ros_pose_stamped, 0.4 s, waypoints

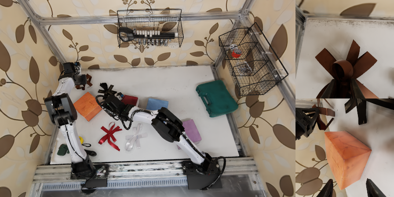R 363 247 92, 45 73 -52, -27 -44 -86, 50. L 589 424 77, 59 6 -80, 6 -100 -3, 22. Camera -95 -26 951, 50 0 -86, -4 -100 -2
right_pose: {position: {x: 0.3630, y: 0.2472, z: 0.0916}, orientation: {x: -0.838, y: 0.239, z: -0.132, w: 0.473}}
right_gripper: {position: 0.0499}
left_pose: {position: {x: 0.5888, y: 0.4237, z: 0.0769}, orientation: {x: -0.949, y: -0.022, z: -0.313, w: 0.022}}
left_gripper: {position: 0.0215}

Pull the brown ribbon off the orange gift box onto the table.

right_pose: {position: {x: 0.3666, y: 0.2517, z: 0.1408}, orientation: {x: -0.818, y: 0.235, z: -0.143, w: 0.506}}
right_gripper: {position: 0.0504}
left_pose: {position: {x: 0.6079, y: 0.4363, z: 0.0152}, orientation: {x: -0.939, y: -0.017, z: -0.344, w: 0.024}}
left_gripper: {position: 0.0002}
